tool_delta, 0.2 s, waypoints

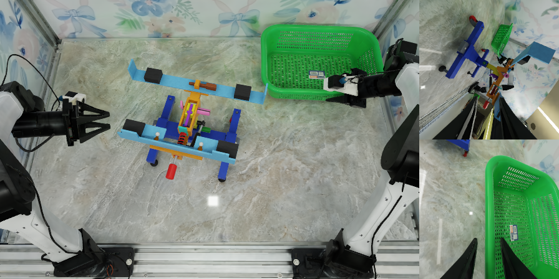R 351 741 464, -59 75 31, 6 -34 94, 39. L -271 651 330, 93 31 22, 19 -89 42, 38. Camera 844, -1 92 39, 100 1 0

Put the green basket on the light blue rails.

R498501516501500500501 L500500500500500500501
